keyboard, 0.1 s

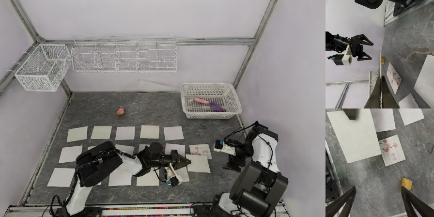R 303 772 327, -39 91 12, 26 -1 96, 91. L 126 793 314, 98 18 -1, -18 97 -14, 2. Camera 883, 1 78 63, 100 -1 0

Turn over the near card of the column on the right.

R> d1 f1 w19 q2 j1 L> d4 r1 s2 k9 q2 j1 x2
